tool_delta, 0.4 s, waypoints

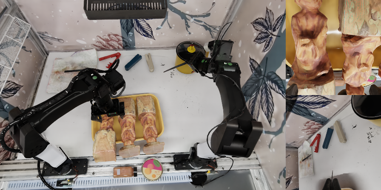R 215 619 541, -45 58 68, 68 72 -16, 1. L -133 708 294, 11 98 -15, 98 -9 15, 86. Camera 883, 1 86 50, 100 -1 0

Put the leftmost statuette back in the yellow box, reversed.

R500500500500500500499 L487569506513515502499
